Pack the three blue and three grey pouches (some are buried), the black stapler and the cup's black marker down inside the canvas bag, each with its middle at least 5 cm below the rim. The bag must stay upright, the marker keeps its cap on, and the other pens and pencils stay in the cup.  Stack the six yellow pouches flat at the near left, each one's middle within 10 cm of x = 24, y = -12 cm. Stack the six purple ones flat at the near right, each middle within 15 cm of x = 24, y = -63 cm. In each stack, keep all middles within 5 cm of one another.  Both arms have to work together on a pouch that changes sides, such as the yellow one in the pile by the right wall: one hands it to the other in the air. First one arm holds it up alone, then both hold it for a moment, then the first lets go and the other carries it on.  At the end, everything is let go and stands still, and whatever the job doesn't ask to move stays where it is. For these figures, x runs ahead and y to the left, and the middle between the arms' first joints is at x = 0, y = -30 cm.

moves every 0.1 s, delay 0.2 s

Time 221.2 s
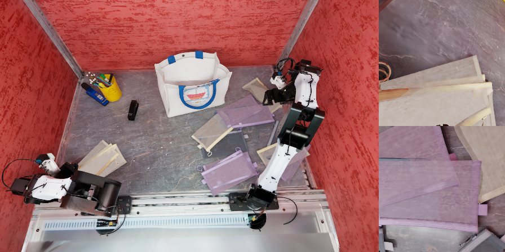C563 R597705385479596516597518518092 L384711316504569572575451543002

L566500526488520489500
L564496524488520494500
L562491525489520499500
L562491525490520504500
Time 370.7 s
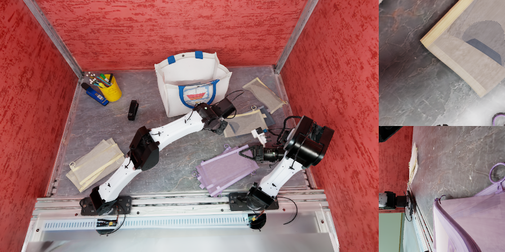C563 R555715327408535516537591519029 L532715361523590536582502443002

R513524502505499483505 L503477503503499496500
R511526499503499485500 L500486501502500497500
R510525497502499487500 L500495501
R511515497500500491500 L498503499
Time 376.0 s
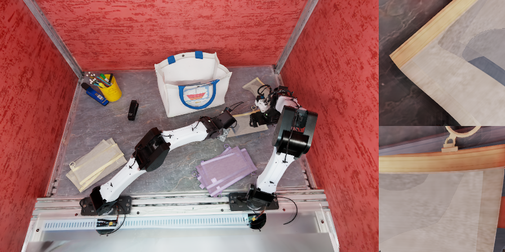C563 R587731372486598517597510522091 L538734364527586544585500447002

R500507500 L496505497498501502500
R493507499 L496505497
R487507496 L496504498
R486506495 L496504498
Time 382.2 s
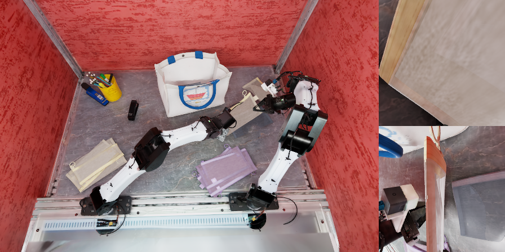C563 R572698373428567516569570517002 L537734364526586544585501448002

R501503497 L500505497
R501502498 L500505497
R500503498 L500505497
R501503499 L500505497
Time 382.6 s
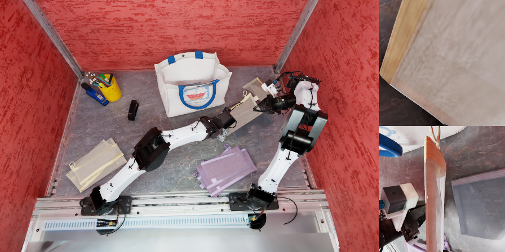C563 R573698373428567516569570516002 L537734364526586544585501448002

R501502499 L499505497
R500502499 L500505497
R500502499 L500505497
R500502500 L500505497
R500502500 L500505497
L500505497
L500505497
R502502500 L495499496
R505501499499499500499 L490493494497501501500
R506496498 L483481492497501502500
R506491500499499500499 L479469491497502502500
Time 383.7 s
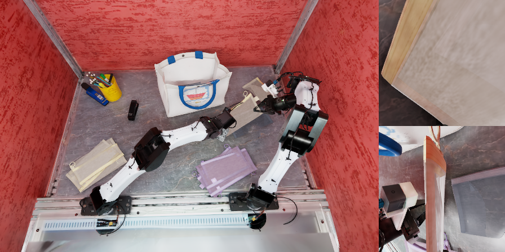C563 R573698372428568515569571515002 L537734364526586544585501447002

R507484503503499500499 L481452492498502500500
R508478508508500500499 L485435498500501496500
R507478510511502501499 L491419500503501485540
R505477510512504503499 L494407499506500475540
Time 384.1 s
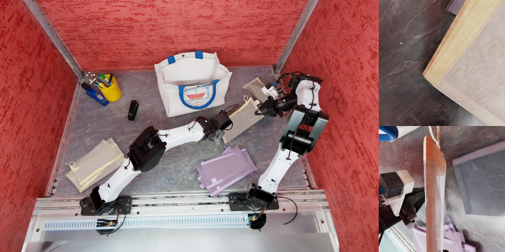C563 R573697366429570506571570509002 L529733358520590537584503447002

R492475503510512505499 L484398496506498464540
R479472496507520508499 L481392498506495455539
R457471493508526513499 L473394503506492448530
R445470502513529515499 L470396509506490444511
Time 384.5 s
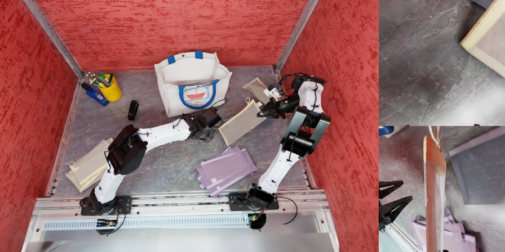C563 R572696359430571504571570498002 L516717351532588534585488449069

R433471511519525520499 L469402512506490442500
R429469519524521524499 L469406513507491442500
R432464524527516528499 L468407512508493441500
R434457523528511530499 L466406510510495441500
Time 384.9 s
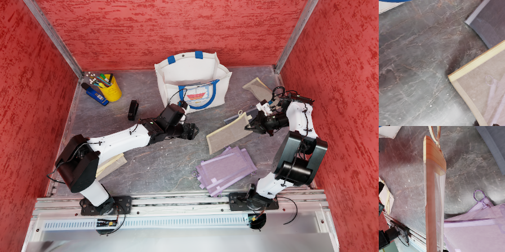C563 R556696346430570516567572480002 L499703351557573539582456463079

R441448522529506531499 L461406504511498442500
R445442520529503531499 L457407498513501442500
R451438517528502530499 L454419487511503446500
R455436513528501530499 L453431478509506451500
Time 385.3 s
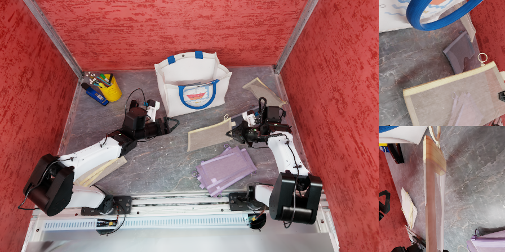C563 R537698342425557532552582477002 L481693353577543548558421478079

R463434512528503529499 L464446472504508458500
R470434513527506527499 L473458470501509463500
R477435513526507526499 L487466475499510469500
R483435512525508525499 L494474480496510474500
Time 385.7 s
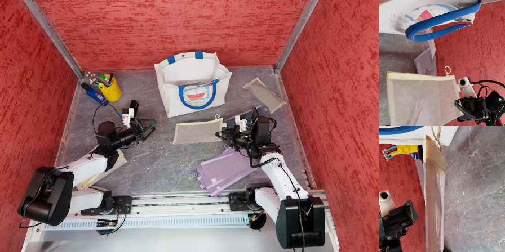C563 R526695341420538545532592478002 L462689348585510552516402493079

R487439510524505521499 L497473492499506480500
R488443506523502518499 L497472500503502485500
R488446502522497513499 L514471513508499491500
R488451499521493510499 L529472523511497496500
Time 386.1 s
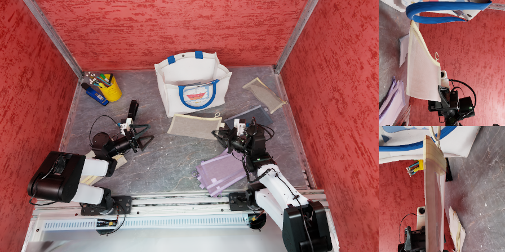C563 R523694343423526558516596477002 L461693343588503548496401513079

R488451498521491508499 L545469530513498498500
R488453497521490507499 L551466536514497497500
R488454496521490506499 L543469534513496497489
R488455496520490506499 L536472528512496497489
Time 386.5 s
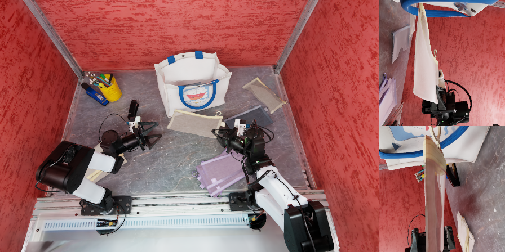C563 R524693344424524561512597478002 L471693347590502544495401515079

R488455496520490506499 L524471522513497497473
R488455496520489506499 L518469517514498497479
R488456496520490505499 L510469513514498496460
R489460496518491505499 L506469510513498496460
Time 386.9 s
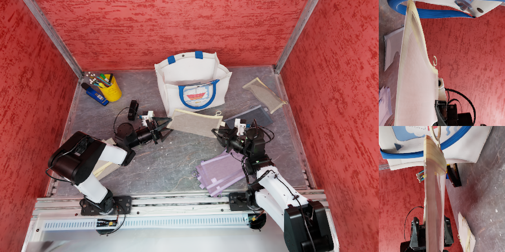C563 R523692344424522561512597479002 L483693352590503544495401515054

R491464497516492504499 L504470508513498496465
R493472498513494503499 L504468508514498496485
R495476499511495502499 L504469507514499496500
R494478498510495502499 L504471507513499497500
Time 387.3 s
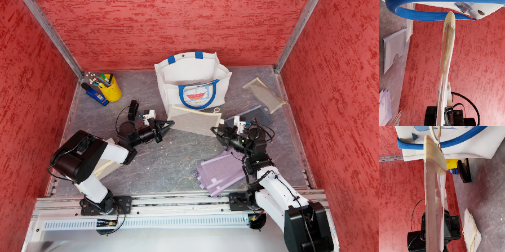C563 R522687344421516559510599487002 L484693354589502545495401515002

R494482497509495502499 L503475505511499497500
R493487495507495502499 L502482502508499499499
R493492494504495501499 L501488500505500499499
R493494494502495501499 L502491500504500499499
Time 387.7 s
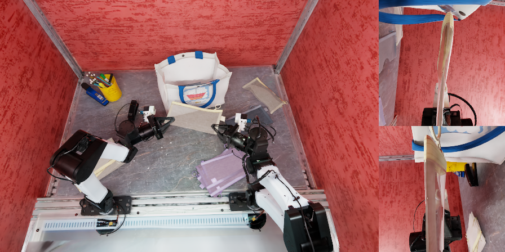C563 R523683345421511561509599493002 L484687355589497546493400507002

R493496494501495501499 L502493500
R494496494501495501499 L502494500
R494497494501495501499 L502494500
R494497494501495501499 L502494500
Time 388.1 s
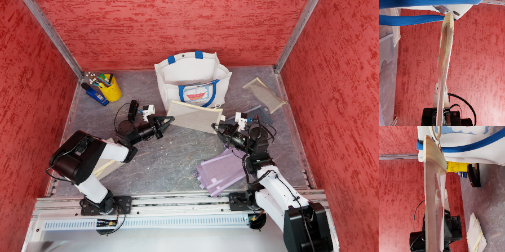C563 R522682345421510561509599495002 L484687356589496546493400505002

R494497494501495501499 L502495500
R494497494500495501499 L502495500
R494498494500495501499 L502496500
R494498494500495501499 L502496500
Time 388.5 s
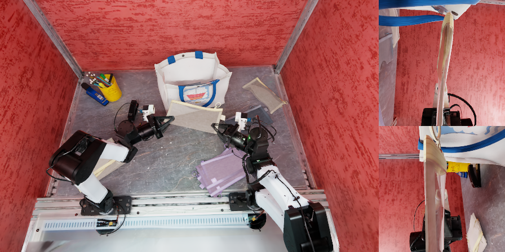C563 R522682345421510561509599496002 L484686356589495546492400504001

R493500492499494501539 L502496500
R492501490498493501539 L502496500
R500505485496492500535 L501496500
R513513485492495499511 L499496501
R537515483493501498506 L500501499500501501499
R556518483493506497500 L501506497500503503499
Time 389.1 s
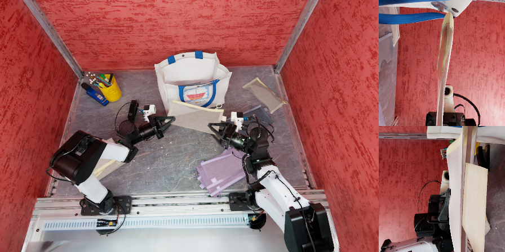C563 R519679340413506549507600501047 L485686355589496545493400504001

R562530509494515485540 L485517484503507513499
R558544533493521475540 L469529471505510523499
R548550546490517468523 L447532458509512527499
R549555547490516464500 L435532449512513527499
